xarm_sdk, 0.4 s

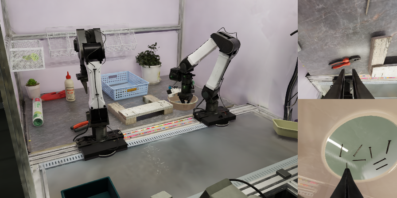R 142 -236 15, -1 -1 -100, 56 -83 0, 0. L 281 274 147, -1 0 -100, -3 -100 0, 20. Camera -931 530 587, 83 -41 -38, -44 -90 0
right.set_servo_cartesian([142.1, -236.2, 15.2, 180.0, 0.6, 33.8])
right.set_gripper_position(0)
left.set_servo_cartesian([280.8, 274.3, 147.1, -179.9, 0.6, -1.5])
left.set_gripper_position(180)

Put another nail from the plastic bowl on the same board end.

right.set_servo_cartesian([139.2, -235.0, 54.7, 180.1, 1.1, 31.5])
left.set_servo_cartesian([280.9, 274.3, 147.0, -179.9, 0.7, -1.5])
